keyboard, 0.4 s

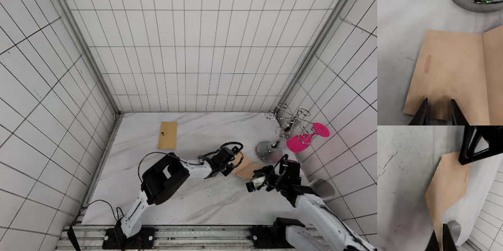R 335 729 310, -27 73 63, -32 -68 66, 3. L 216 777 383, 55 71 44, 61 2 -79, 26. Camera 800, 0 76 65, 100 0 0

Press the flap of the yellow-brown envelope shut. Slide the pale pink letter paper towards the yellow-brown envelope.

R> a6 r8 w20 i2 e3 l1 x3 L> a10 r6 w5 k2 e1
